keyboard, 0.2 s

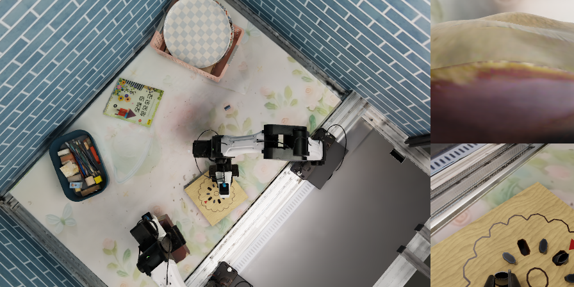R 29 1239 -53, 5 55 -84, -100 2 -4, 12. L -166 1185 -223, 1 100 -2, 84 0 54, 74. Camera 1283, 0 100 9, 100 0 0

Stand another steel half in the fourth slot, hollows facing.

R> d1 f1 x3 L> x40
